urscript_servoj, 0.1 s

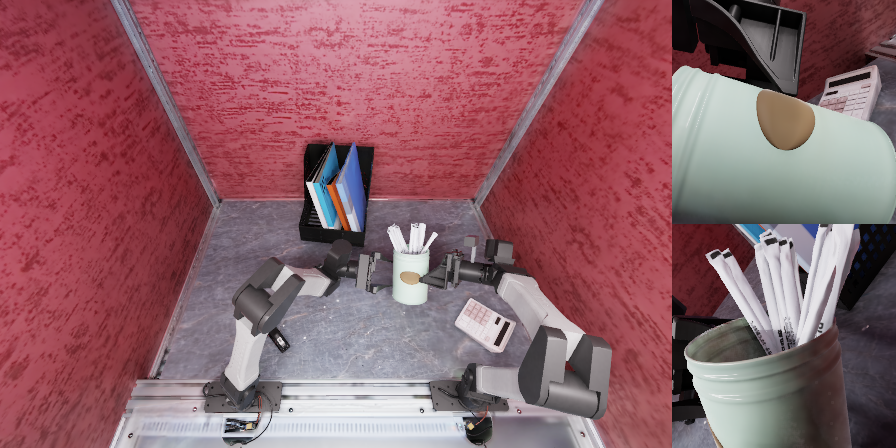R joints -13 78 47 -27 -64 -12, 282 -217 154, 43 82 -37, 54 -56 -63, 72. L joints -39 119 62 46 55 41, 321 -116 113, -8 -99 -11, -84 13 -52, 70. Camera -103 61 880, 63 -1 -77, 0 -100 1
servoj([-0.2203, 1.3605, 0.8287, -0.4698, -1.1117, -0.2075]) # right
rq_move(6) # right
servoj([-0.6887, 2.0709, 1.0737, 0.8113, 0.9602, 0.7077]) # left
rq_move(14) # left

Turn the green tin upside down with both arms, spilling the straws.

servoj([-0.3060, 1.4763, 0.9679, -0.7212, -1.1490, -0.2290]) # right
rq_move(7) # right
servoj([-0.7551, 2.1281, 1.1855, 0.9804, 0.9467, 0.4037]) # left
rq_move(10) # left
